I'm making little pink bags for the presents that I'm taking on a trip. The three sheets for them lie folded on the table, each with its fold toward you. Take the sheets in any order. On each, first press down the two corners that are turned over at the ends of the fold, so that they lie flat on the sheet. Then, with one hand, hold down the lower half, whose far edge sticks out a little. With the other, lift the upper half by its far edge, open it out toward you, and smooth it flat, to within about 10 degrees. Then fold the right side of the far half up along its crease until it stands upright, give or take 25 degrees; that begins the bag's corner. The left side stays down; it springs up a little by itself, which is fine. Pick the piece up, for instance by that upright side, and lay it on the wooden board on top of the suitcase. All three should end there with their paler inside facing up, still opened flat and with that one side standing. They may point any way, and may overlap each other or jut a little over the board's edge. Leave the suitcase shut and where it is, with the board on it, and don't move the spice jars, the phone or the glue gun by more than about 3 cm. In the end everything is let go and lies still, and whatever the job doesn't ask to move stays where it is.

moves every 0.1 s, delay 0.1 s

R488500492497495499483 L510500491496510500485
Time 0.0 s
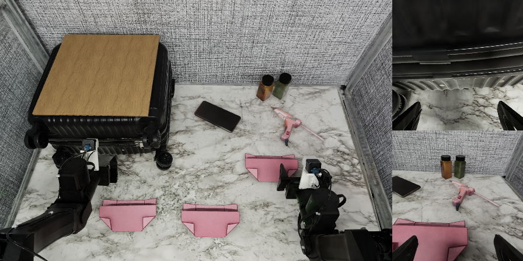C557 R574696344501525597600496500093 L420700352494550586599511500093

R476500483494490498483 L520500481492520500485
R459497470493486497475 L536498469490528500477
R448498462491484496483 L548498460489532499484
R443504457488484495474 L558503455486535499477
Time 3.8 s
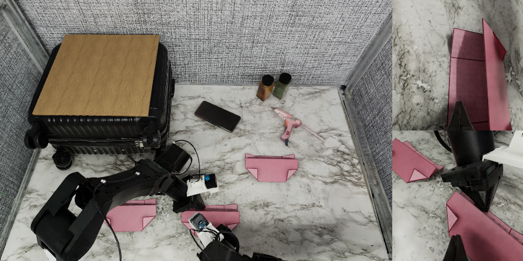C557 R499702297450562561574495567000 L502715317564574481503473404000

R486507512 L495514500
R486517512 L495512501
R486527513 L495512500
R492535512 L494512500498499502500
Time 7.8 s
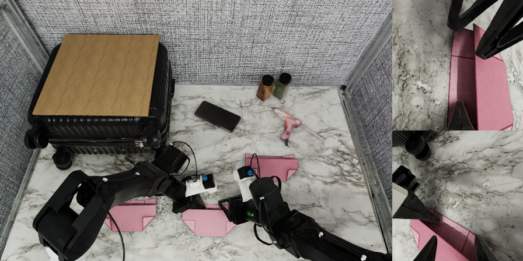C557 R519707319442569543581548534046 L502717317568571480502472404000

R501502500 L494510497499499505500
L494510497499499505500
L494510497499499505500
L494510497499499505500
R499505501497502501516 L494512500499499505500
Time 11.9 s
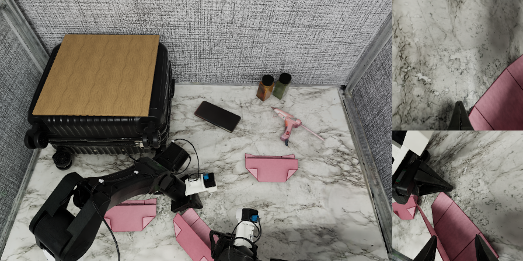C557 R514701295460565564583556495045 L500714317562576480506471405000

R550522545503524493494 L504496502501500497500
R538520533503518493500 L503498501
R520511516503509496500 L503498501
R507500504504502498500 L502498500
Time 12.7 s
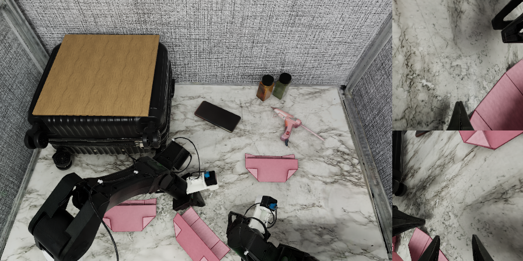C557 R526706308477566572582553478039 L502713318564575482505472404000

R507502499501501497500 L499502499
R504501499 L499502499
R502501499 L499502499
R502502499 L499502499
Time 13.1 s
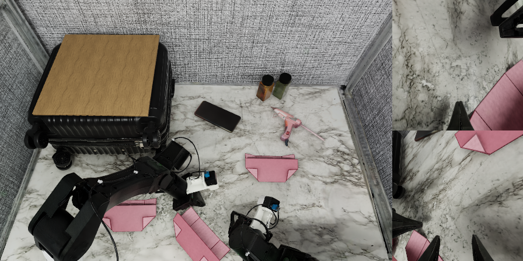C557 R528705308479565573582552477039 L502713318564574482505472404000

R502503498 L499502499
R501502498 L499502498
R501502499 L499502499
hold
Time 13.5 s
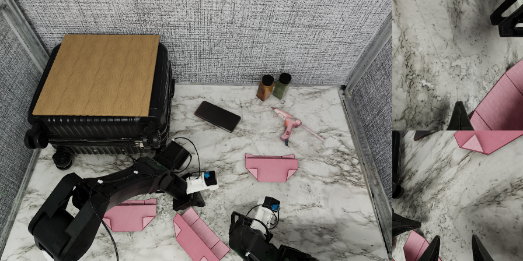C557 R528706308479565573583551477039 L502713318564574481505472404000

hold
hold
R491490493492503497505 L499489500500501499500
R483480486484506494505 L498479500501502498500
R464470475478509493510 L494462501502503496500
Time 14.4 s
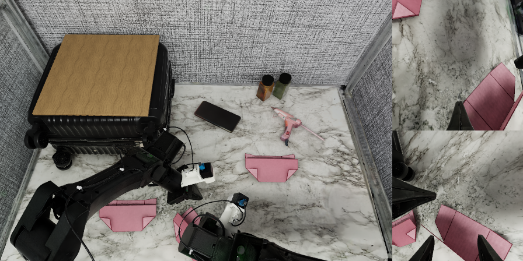C557 R505693299488582556585538463054 L499698319568572483501475403000

R462529451468516484500 L490489495498504500500
R469539458469516485500 L496497494498503500500
R475544464469516485500 L498497497
R492546475477512488500 L499497500
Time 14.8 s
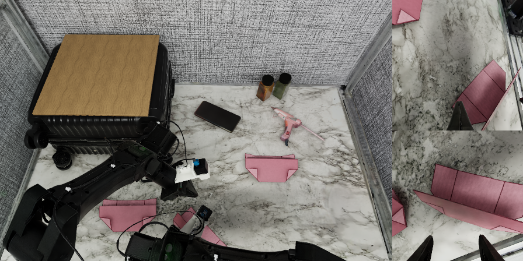C557 R488702287504595532583515446055 L497694319568571481499475403000

R503545482485509492500 L499497500
R514533490491507495500 L500497501
R513525499494507497500 L500497502
R515517506496505498500 L500498502
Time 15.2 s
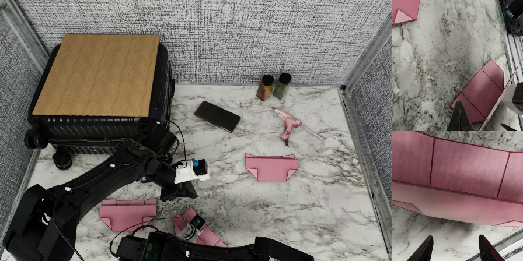C557 R487713283513597519580501440055 L496694318568571479498474403000

R520512510497504499500
R528508511497497498500
R530501513497491500500
R534500517498485499500
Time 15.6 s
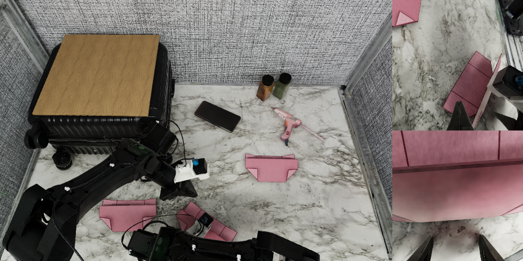C557 R493717286514597517579499439055 L496693318568571480497475403000

R533500519498480499500
R530499521499477499500
R527499523499476499500
R521499521500478500500
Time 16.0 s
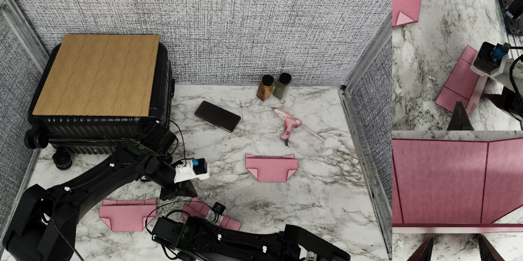C557 R504717291511598517588498453055 L496693318568571480497475403000

R516499518500480500500
R508494508500486500500
R502489501500492499500
R499471499506496498500
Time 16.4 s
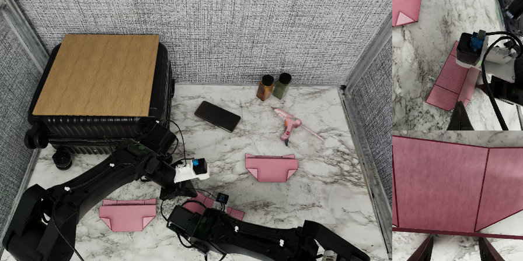C557 R509717296508598519595498469055 L496693318568571480497475403000

R500454499511498496500
R507448503516493501500
R517451506518489507500
R531464512518485509506
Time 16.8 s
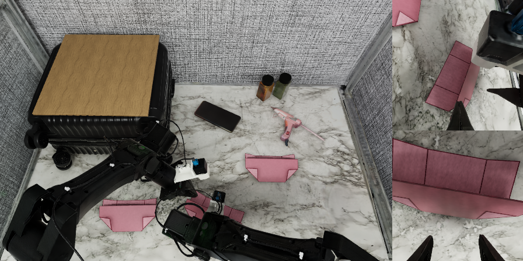C557 R508705295504596529597503476055 L496693318568571480497475403000

R532473517518482509506
R526480525518480511506 L510502501500505500500
R521483530519478512500 L519503501500509500500
R515489533519476514500 L530513502500516500500
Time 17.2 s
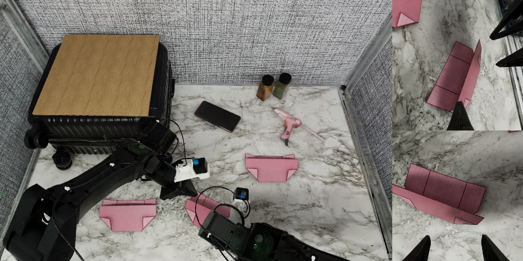C557 R522698298489589544599516493063 L497692320568570480496476403000

R509493534519474515500 L535527498498522502500
R495500531519472516500 L528536496497525502500
R484502528521470517500 L518539495497527503500
R476496519517475514500 L505526492497520502500
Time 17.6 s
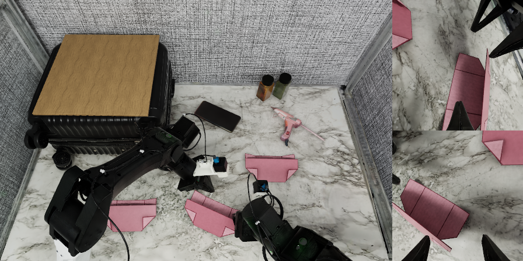C557 R532701307472580552596525513063 L509699323563571468477478405000

R474486513513481512500 L498515490497512502500
R475478511510487510500 L494506486496507502500
R481482508507492508500 L496504489496504501500
R487487506504495507500 L498503491497503501500
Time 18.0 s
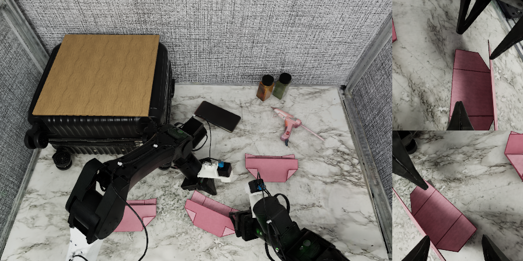C557 R528702310458573554591530530063 L510703323558571461466478409000

R489489505503497506500 L499504493497502501500
R492492504502498505500 L499504494497501501500
R495495503501499503500 L499504496
R498497502 L500504498
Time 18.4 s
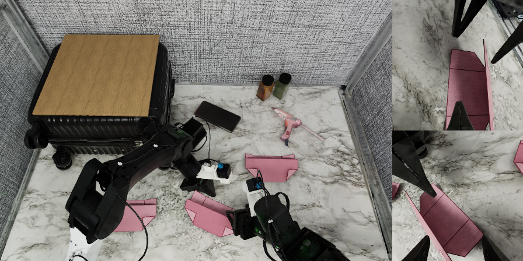C557 R526700311453570554588533534063 L509703322558571459464476410000

R499498501 L500504499
R500498501 L500503500
hold
hold
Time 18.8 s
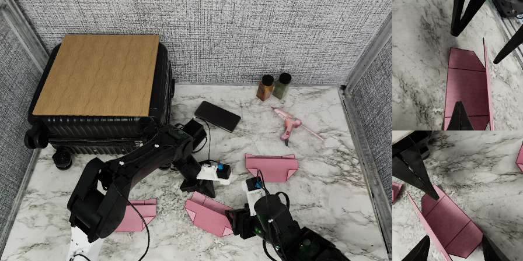C557 R525699311452569554588534534063 L509704321557570458465475410000

hold
hold
hold
hold
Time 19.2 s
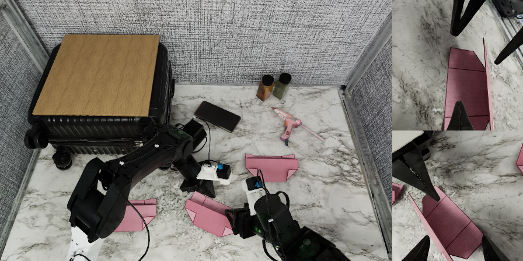C557 R525699311452569554588534534063 L509704321557570458465475410000

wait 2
R500502499500502499500 L499511500501508501500
R499503498 L498523499502515501500
R497506496500503499500 L496534497501518502500
R495509494500503498500 L492541490500518503500
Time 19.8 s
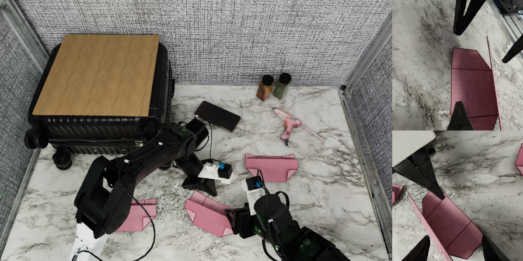C557 R525699311453569555588534534063 L510707323555570455458477412000

R495511494501504498500 L490534489500513503500
R496512494501505498500 L491525492502508503500
R497513495502505499500 L490518498502505502500
R499515494501506498500 L489519500502503503500
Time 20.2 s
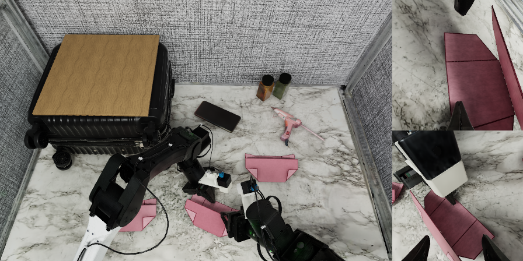C557 R522700309454569556589533533063 L510716321550569448449475418000

R495517489502503497500 L489518499501503503500
R490516484503499497500 L490516498501502504500
R488510477509488491500 L490515498501502504500
R488503474514479485500 L490515498500501504500
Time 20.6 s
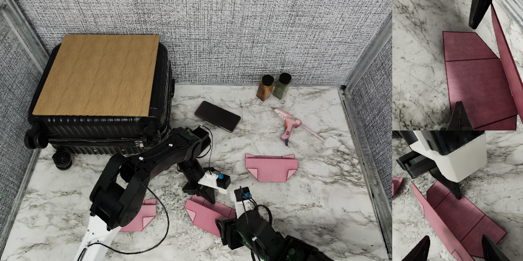C557 R518704305455570556589530535063 L510716321550569448447477418000

R486501472518474481500 L490515498500501504500
R486503471520471478500 L490515498500501505500
R479503477514481483500 L491515499501501505500
R473500484508491488500 L492514499501501505500
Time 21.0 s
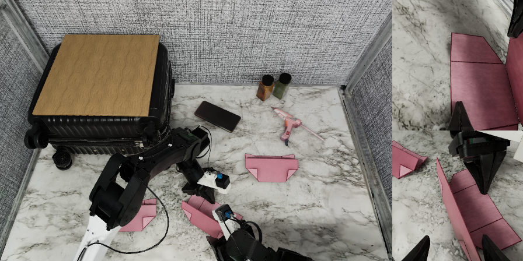C557 R511703296449568553578511561063 L509716321551568447447477419000

R462500488500507498500 L492514499501501506500
R455500489496518506500 L492514499501501506500
R462511488490529513500 L492514499502501506500
R472519490487536518500 L492514499502501506500
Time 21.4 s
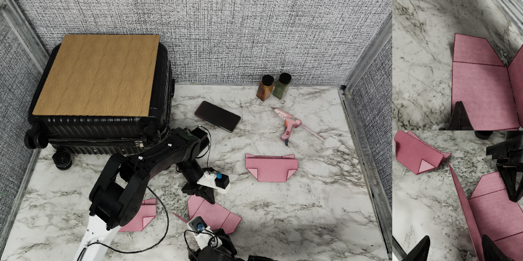C557 R497704289452570552578507562063 L509717321551568447447477419000

R488526499486540521500 L493514499502501506500
R497528506487540523500 L493514499502502506500
R502521507489534522500 L492514499502502506500
R504514504492528519500 L492514500502502506500
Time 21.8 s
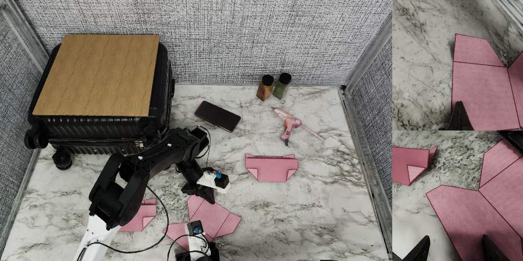C557 R491712288460571558591527530063 L509716321552567447447477419000

R505506499495522515500 L495503498502502507500
R507505495496517511500 L498493497502501507500
R516489498495522510500 L498489497502501507500
R525474503494529510500 L497485498502501506500
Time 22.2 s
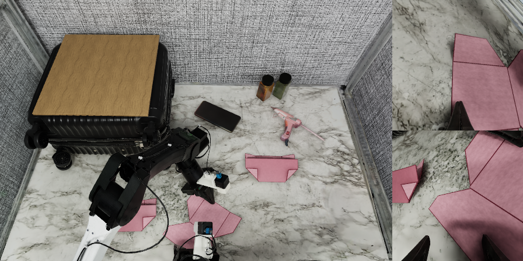C557 R490713288461568562589544508063 L509716321551568447447477419000

R537472508497528506492 L497485499501500505500
R546477512500524503493 L497486499501500504500
R556492514502520497492 L499486500
R561500514503517493495 L500486500
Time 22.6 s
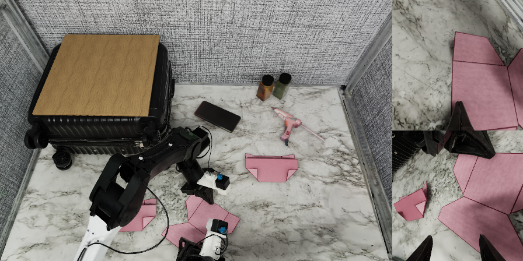C557 R495703289466567566582556486056 L508716320548570447447475419000

R562504516503517492493 L500486500
R561504516503516492495 L501486500
R559504516504516493494 L502486500
R559505515504515492500 L503486500
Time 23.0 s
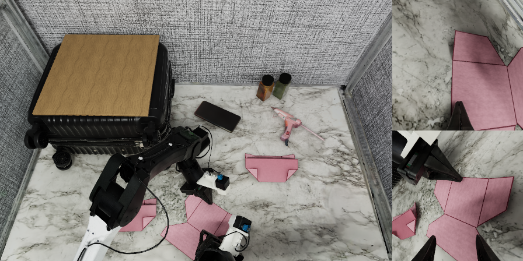C557 R509701294477567571579555473047 L507716320545572447447474419000

R563512524504518492491 L504487501
R567519534504522492493 L504488501
R552517526504517493500 L503491501
R529510512503509494500 L502496500
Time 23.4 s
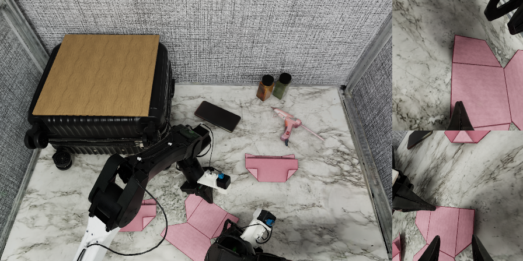C557 R525704302494567574574553458038 L508714320545572448447475419000

R511502502503501496500
R509502501503500496500
R509502500503500495500
R510503499503500495500
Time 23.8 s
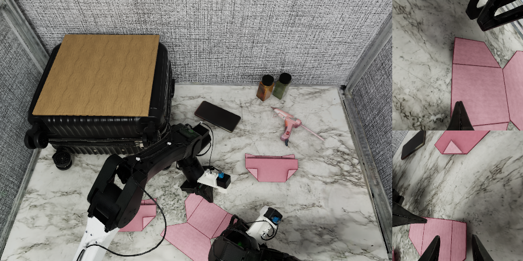C557 R528705304497566575572554456038 L508713321546572448447475419000

R510503499502501495500
R507502499501500496500
R504500499
R503500499
